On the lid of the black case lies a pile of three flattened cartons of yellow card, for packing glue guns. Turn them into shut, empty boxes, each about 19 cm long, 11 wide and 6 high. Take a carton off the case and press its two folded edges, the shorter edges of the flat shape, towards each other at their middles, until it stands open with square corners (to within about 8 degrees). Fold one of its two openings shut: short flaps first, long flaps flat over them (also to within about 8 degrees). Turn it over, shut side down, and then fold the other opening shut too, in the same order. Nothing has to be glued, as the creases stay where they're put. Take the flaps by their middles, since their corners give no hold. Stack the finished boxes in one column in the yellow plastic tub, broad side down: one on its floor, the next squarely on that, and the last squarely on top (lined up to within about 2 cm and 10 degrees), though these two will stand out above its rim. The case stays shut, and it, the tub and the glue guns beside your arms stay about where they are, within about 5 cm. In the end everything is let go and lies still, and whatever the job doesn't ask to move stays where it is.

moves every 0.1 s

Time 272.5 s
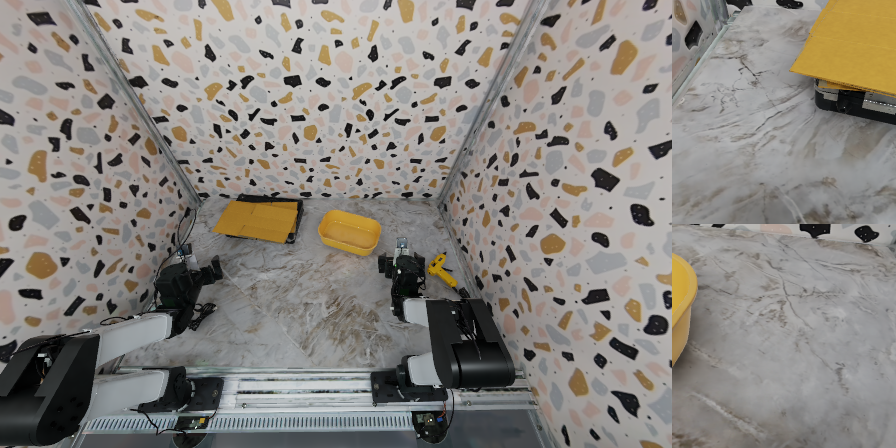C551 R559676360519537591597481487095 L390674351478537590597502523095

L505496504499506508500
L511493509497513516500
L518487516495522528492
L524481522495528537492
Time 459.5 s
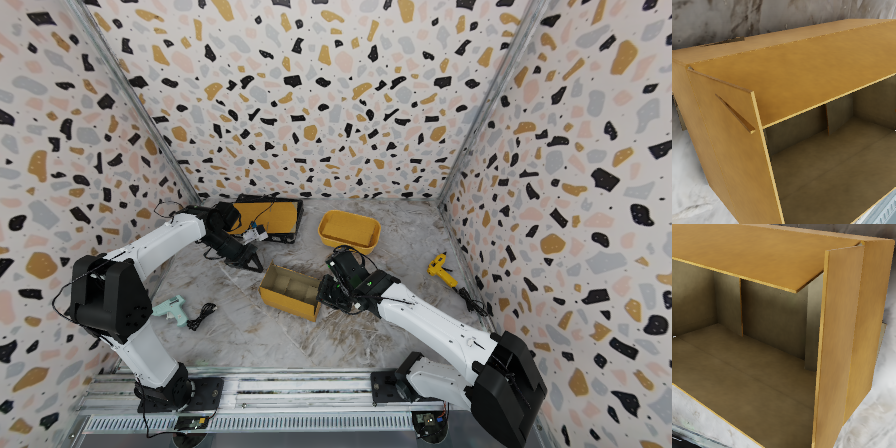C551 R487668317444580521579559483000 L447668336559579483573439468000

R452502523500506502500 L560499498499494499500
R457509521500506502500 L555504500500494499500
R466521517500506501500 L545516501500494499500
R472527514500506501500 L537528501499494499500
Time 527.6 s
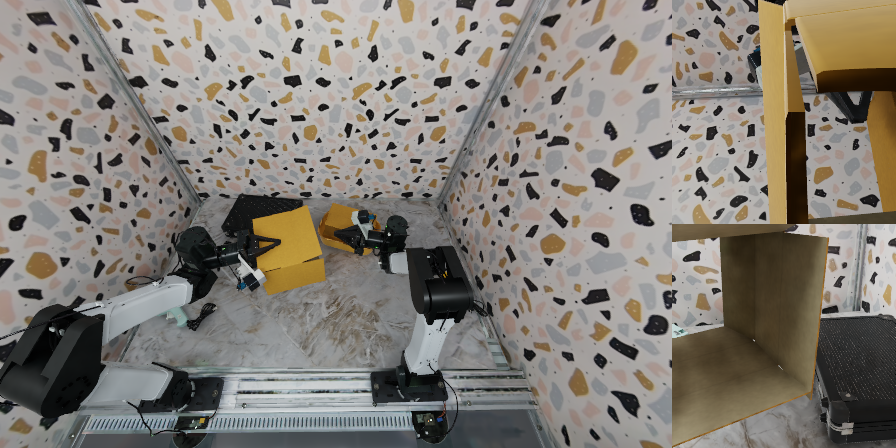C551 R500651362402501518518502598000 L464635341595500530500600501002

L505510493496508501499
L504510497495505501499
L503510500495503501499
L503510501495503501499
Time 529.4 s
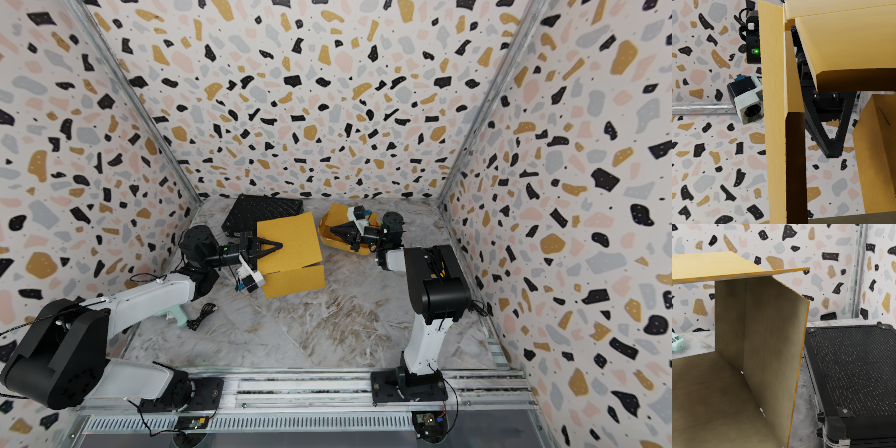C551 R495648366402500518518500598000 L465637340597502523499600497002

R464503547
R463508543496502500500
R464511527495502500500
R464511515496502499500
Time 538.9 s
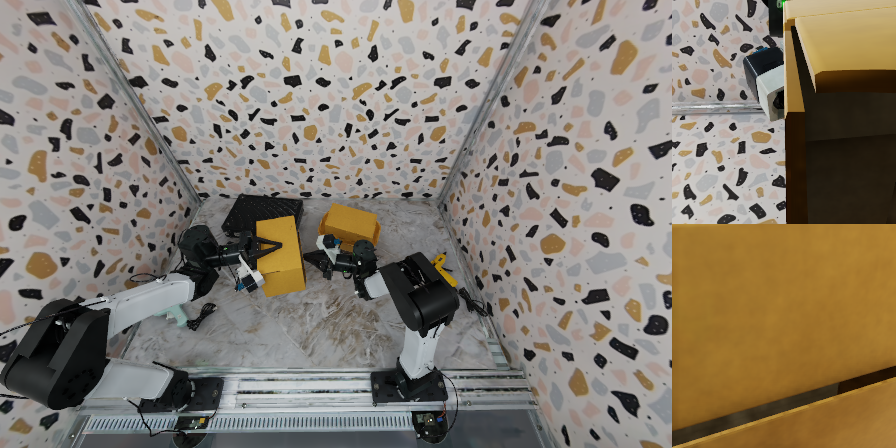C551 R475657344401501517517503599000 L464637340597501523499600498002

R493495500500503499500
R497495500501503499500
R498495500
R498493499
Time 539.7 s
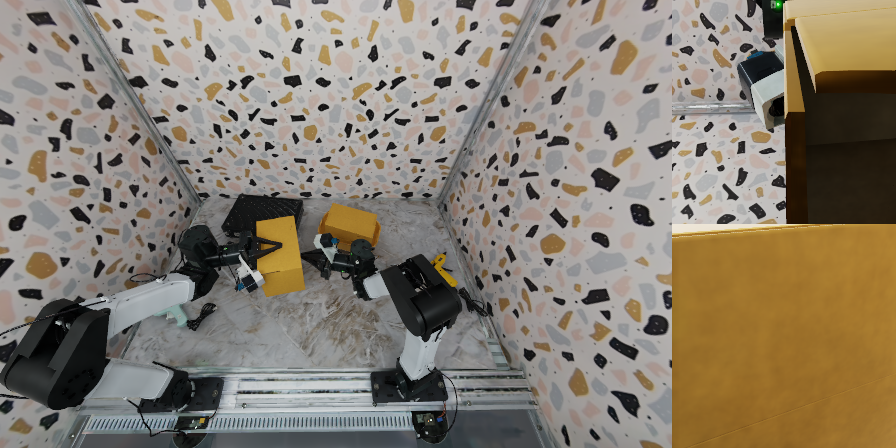C551 R474657344402502520520503598000 L464637340597501523499600498002

R499497498
R499498498
R499498498
R499498498
R499498498
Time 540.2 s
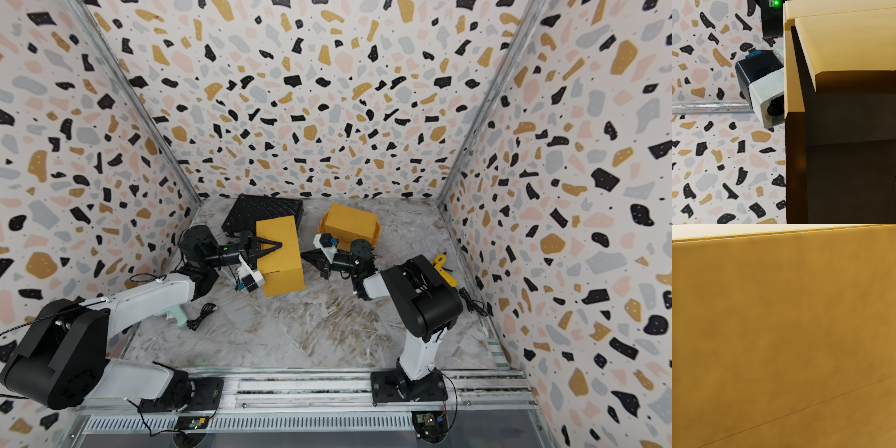C551 R474657345402503521521503598000 L464637340597501523499600498002

R499498498
R500498498
R500498498
R500498498
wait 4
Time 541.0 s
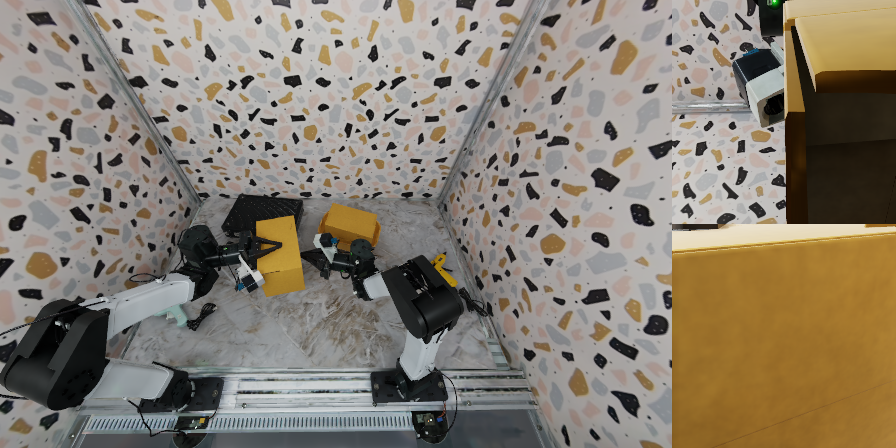C551 R474656345402502521521502598000 L464637340597501524499600498002

hold
hold
hold
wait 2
R506501501
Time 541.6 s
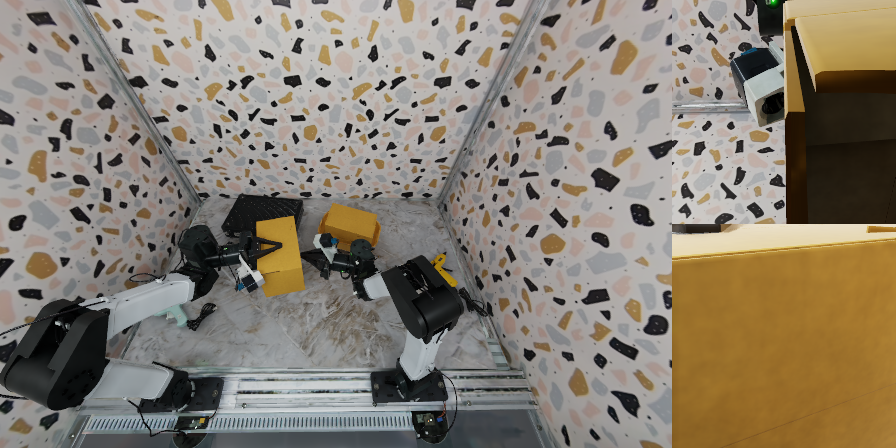C551 R474656344402502521521502598000 L464637340597502523499600497002

R512501502
R521501504 L502504500496497504499
R528502507 L503508501493494509499
R534506509496502499500 L505511501488489516499
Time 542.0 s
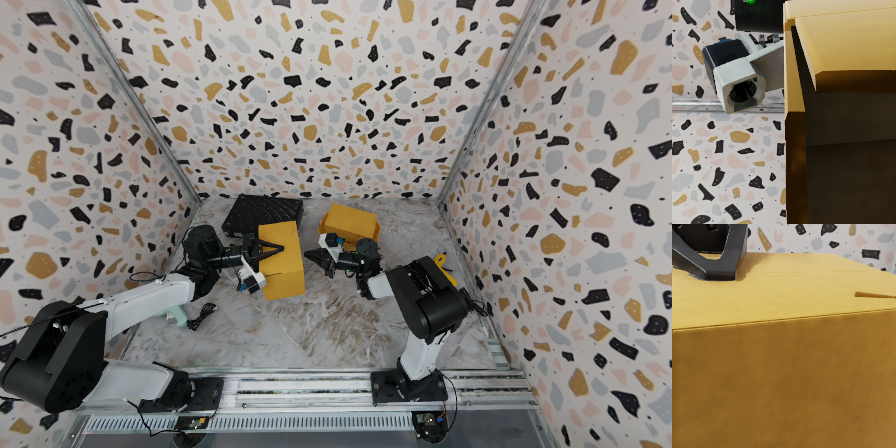C551 R479654344402500518518499598000 L466640340597508524494599489002

R534510507493503499500 L505511503485485522499
R531513500484507497500 L505517504482482527499
R529514496476511496500 L503527504478480530499
R526516490466516494500 L500537504475479533499
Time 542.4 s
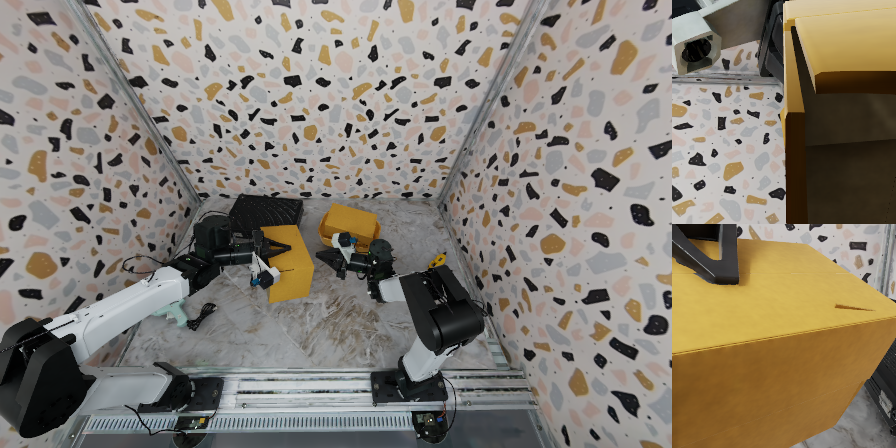C551 R487652342402502522522505597000 L470641340588534533476592470002

R525523489458521493500 L497540503474478534499
R523533488451525492500 L496540504473477535499
R521542487447527491500 L495542503471476535499
R519548484444527490500 L493542502471476535499
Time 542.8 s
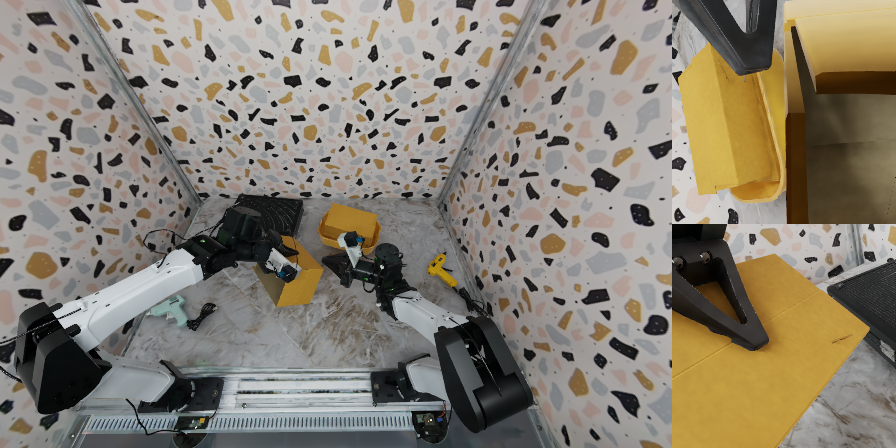C551 R491649336408514536538532587000 L474649341566567534458570443002

R519551481443527489500 L491539500472476535499
R521552479443528488500 L490537498472476535499
R522549478444529487500 L490535496472476535499
R521543475446527488500 L490532497474476534499
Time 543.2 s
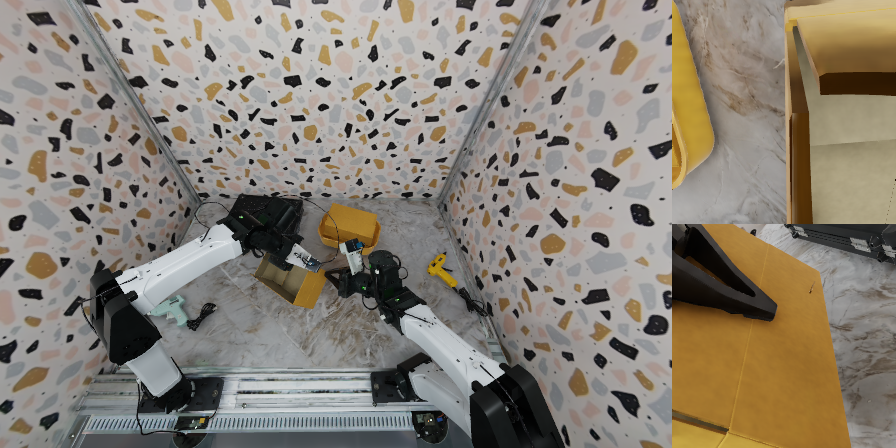C551 R494657328418539542557560556000 L478658342535591522454537419002

R522538475449527488500 L488530495474476533499
R523535477453526488500 L485531489476480530499
R523532478457525488500 L483530486479483527499
R522529477460524488500 L480536484484489521499
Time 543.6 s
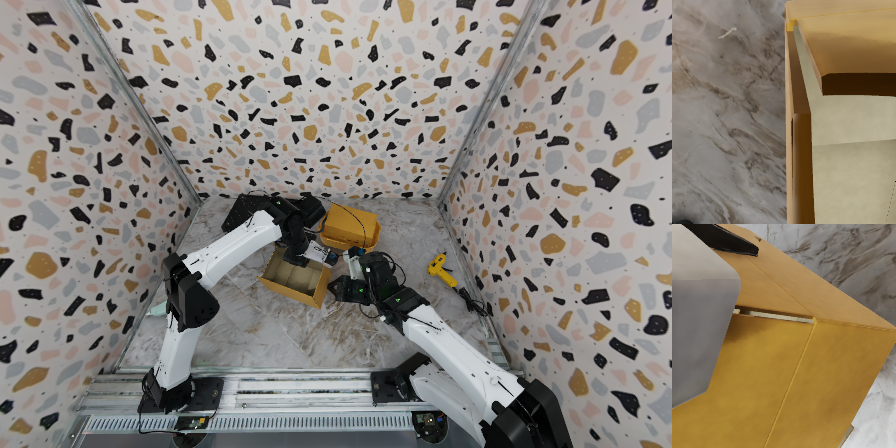C551 R497662321429560536569570519000 L479666343510599507465510407002

R522526476461523488500 L483540486488493515499
R520522479467520489500 L486549489492496509499
R519520483472517490500 L491556494495497506499
R517519489480513491500 L496552499499499503499
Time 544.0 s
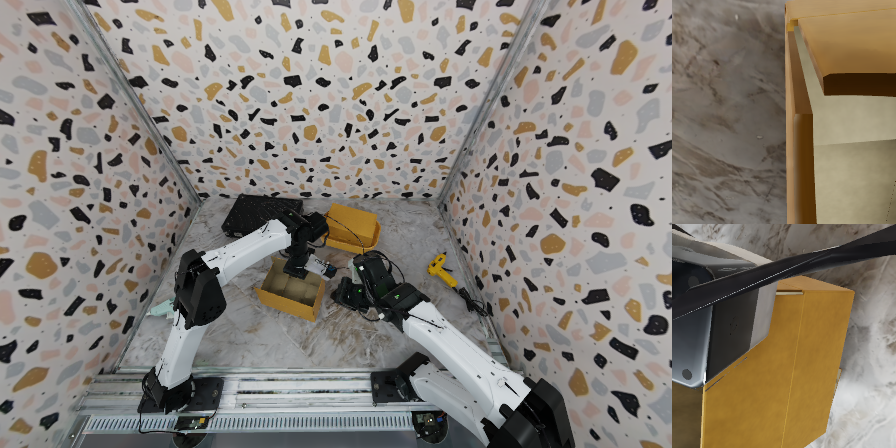C551 R499665316437572529573568491000 L474682338498600496469495405002

R514516493486509492500 L503539505
R512512497490507493500 L505526508504500497499
R510510499492505493500 L504518507503500498499
R509509500494504494500 L502511505
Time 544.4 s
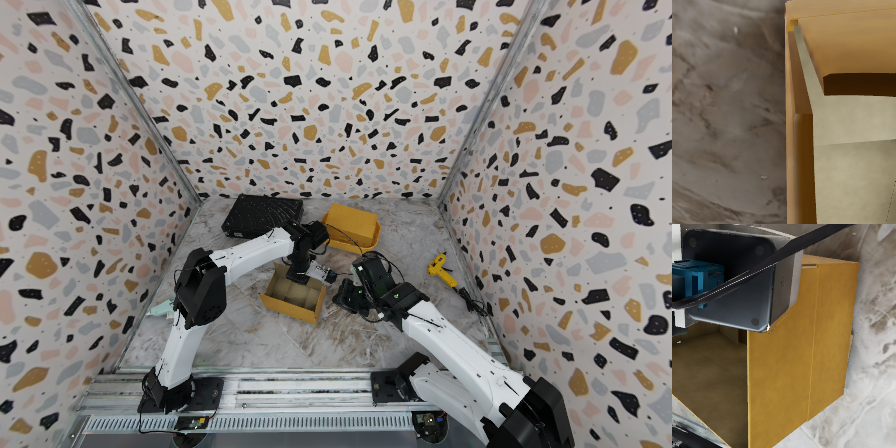C551 R500667314439575526574566485000 L475689339499600498469498405002

R509508501495504494500 L500507502
R508507500496503495500 L499507501
R507504500497503496500 L499506501
R504503500498502498500 L499506501
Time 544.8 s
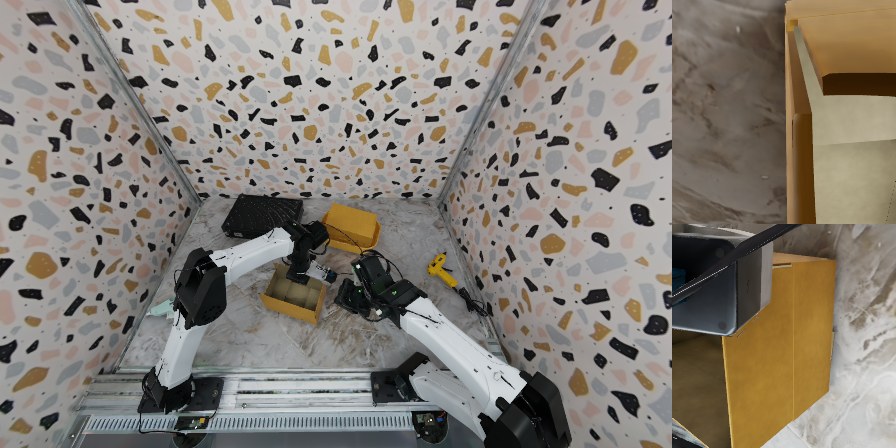C551 R502668314443578525576562481000 L475689339499600498470498405002

R502501500 L499506501
L499506501
L499506500
L500505500
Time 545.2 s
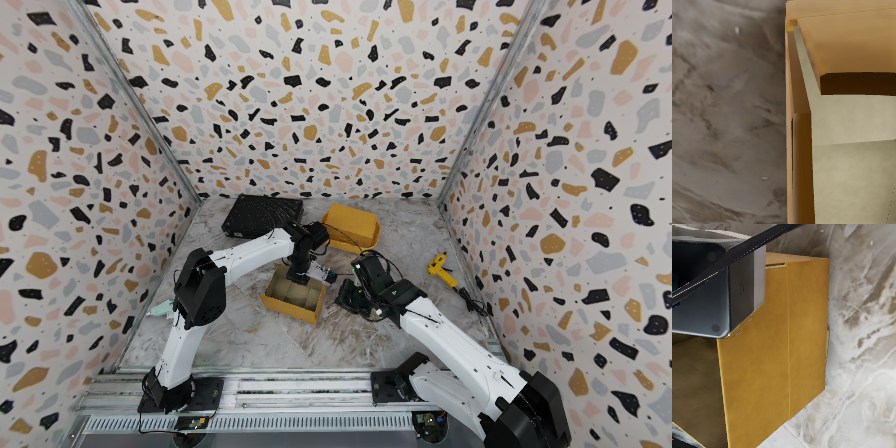C551 R502669314444579524577561480000 L475690339499600499469498405002

L500505500
L500505500
L500505500
L500505500
L500505500
L500505500
L500505500
L500505500
L500504500499500500532
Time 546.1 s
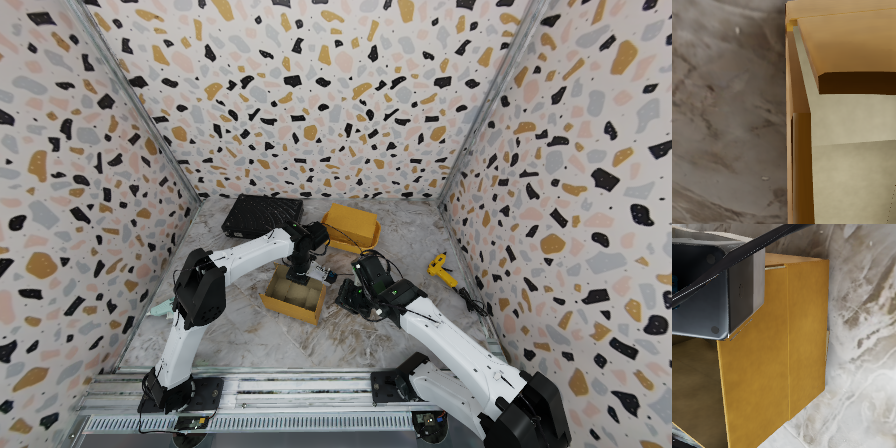C551 R503669314444579525577561479000 L475690339499600499469499405006

L500503501499500500532
L500498501498500500521
L499492500
L499475501497500498500
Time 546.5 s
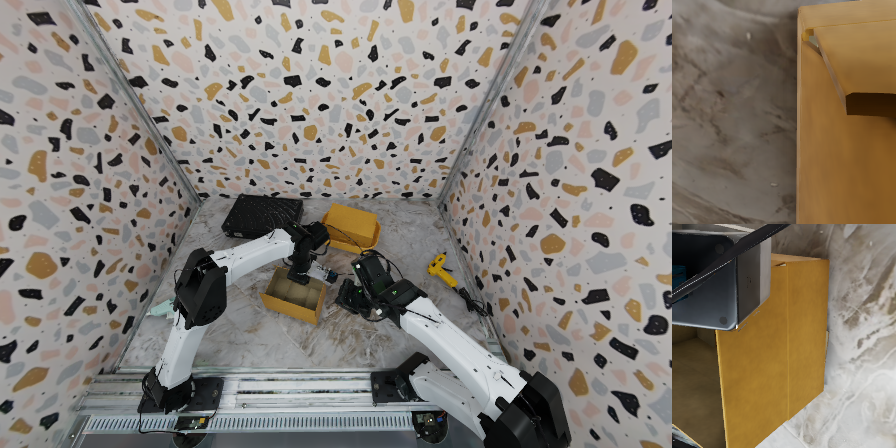C551 R503669314444579525577561479000 L476690340500600500469500405032

L500460501496500495500
L497442500495500493500
L494431498494500493500
L484435493492496494500
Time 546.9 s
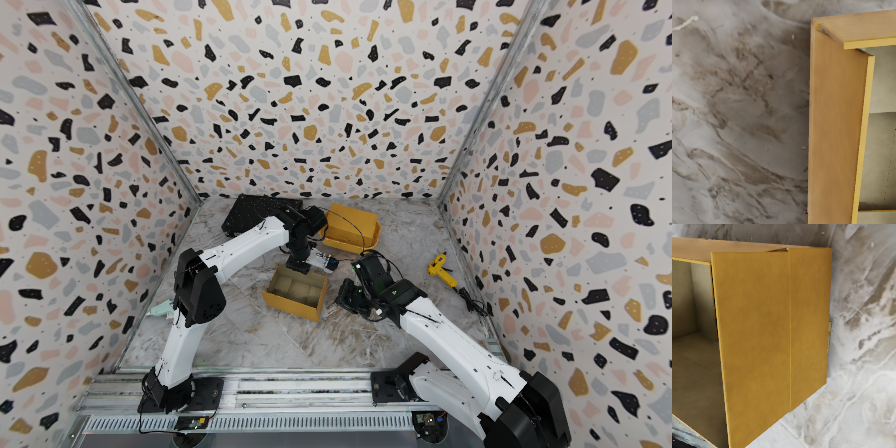C551 R502669314444579525577561480000 L478678344507600501469503405032

L476446488490493496500
L461465482483482497500
L454468481480472495500
L447468481478460492468
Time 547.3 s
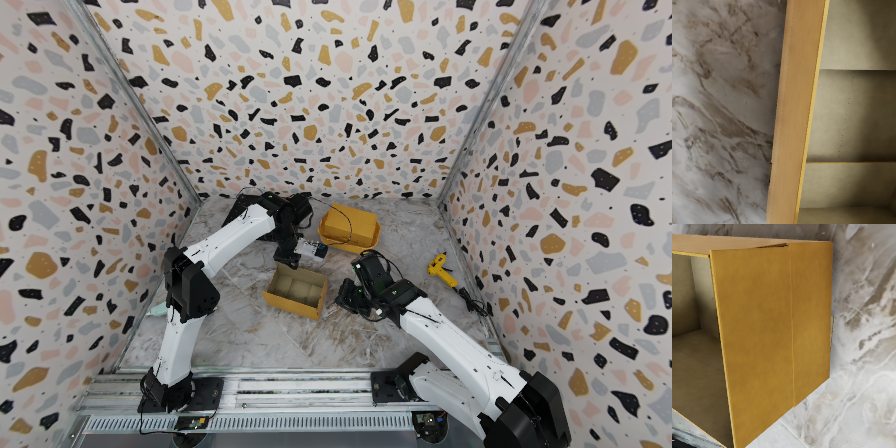C551 R502669314444579525577561480000 L468669343512599489487491401023

L443468480477451489468
L444469480475446487487
L448472483476444486500
L454477488477444486500
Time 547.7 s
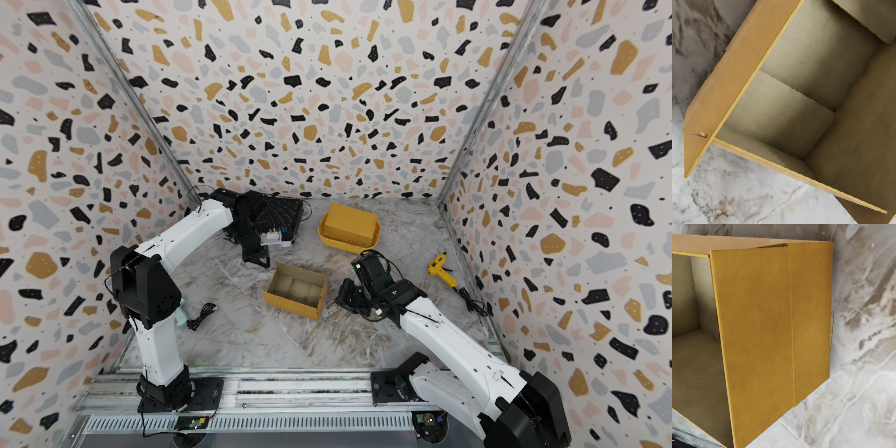C551 R502669314444579525577561480000 L449666339527594478531470410000

L459483490477446486500
L467492495479450486500
L474499501480453487500
L485500504485462489500
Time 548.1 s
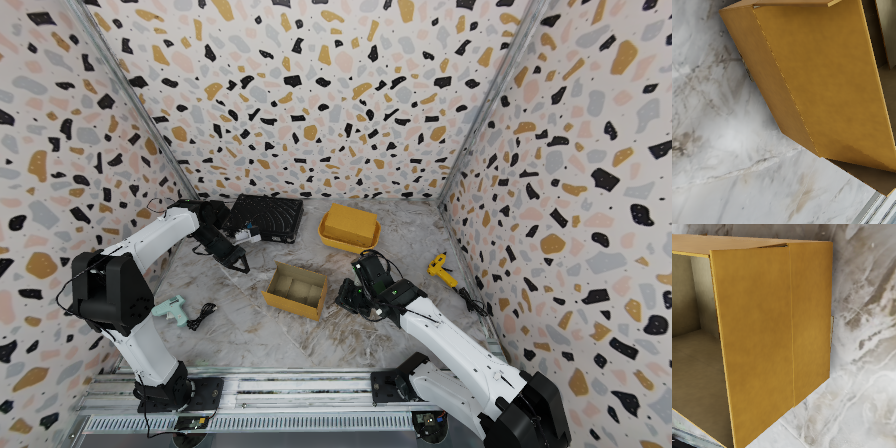C551 R502669314444579525577561480000 L433669337548585478567448447000

L492497506489469490500
L500489505495481492500
L503483503499489494500
L504480501501494495500
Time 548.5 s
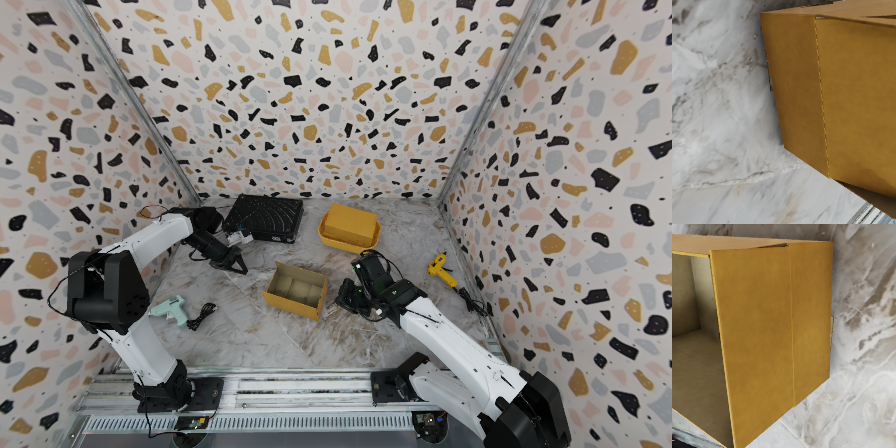C551 R502669314444579525577561480000 L430674338557580482574440470000

L504480499501496496500
L503480497501497497500
L502481497501497497500
L501483496500498498500
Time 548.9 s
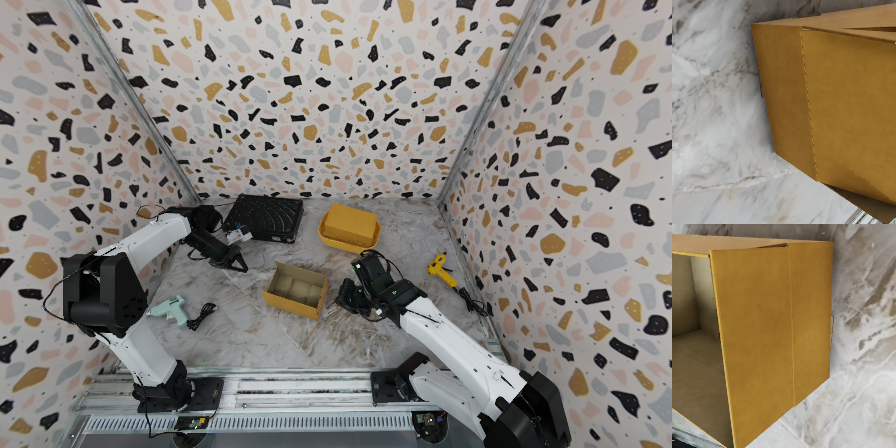C551 R502669314444579525577561480000 L431671339559579485574439470000

L501489496
L500495498
L499498500
L499499502
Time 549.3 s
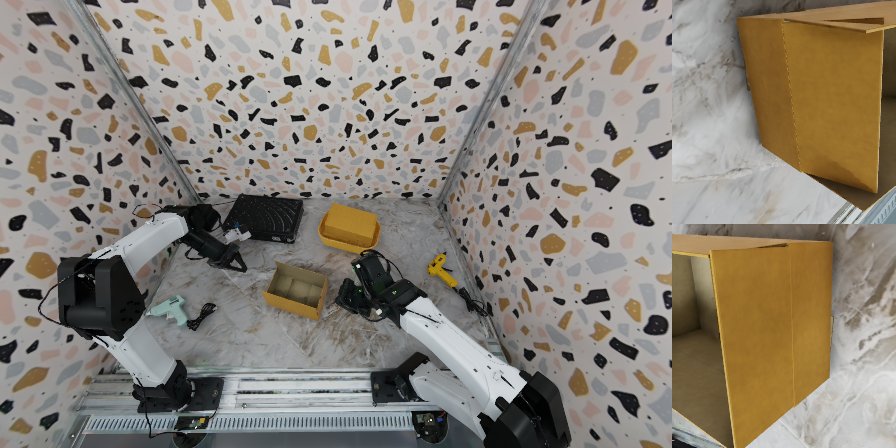C551 R502669314444579525577561480000 L431669337560578484573438472000

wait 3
L500502501
L500502501
L500502500
L500503500
L500503500
R498508504 L506508499
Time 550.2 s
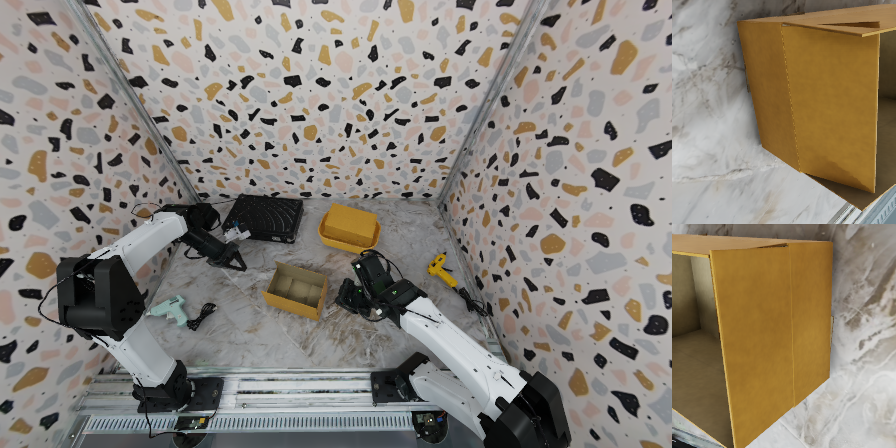C551 R502669314444579525577561480000 L431668338560578485573438472000

R497515507 L513514498
R494523511 L522522497
R493527512 L530528495
R490521511 L528525497
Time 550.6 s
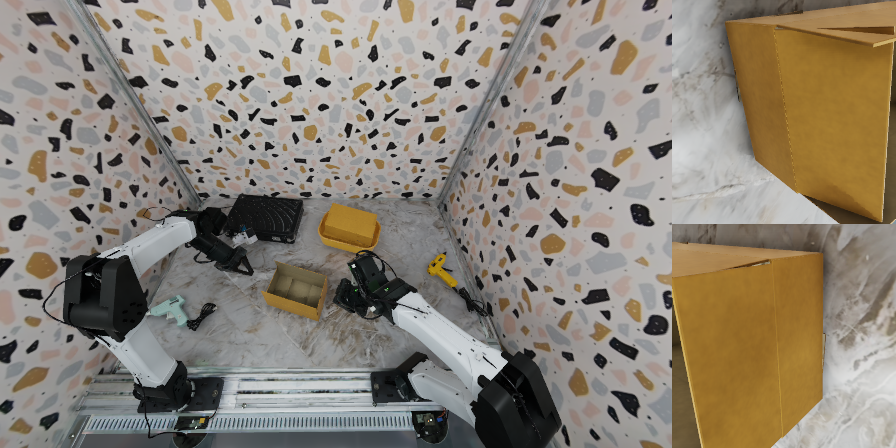C551 R501675317445580524577560478000 L437673336559579483574438472000

R488512510 L523519500
R481505510 L522513500502498499500
R474504509 L524510497
R468505510 L529510493
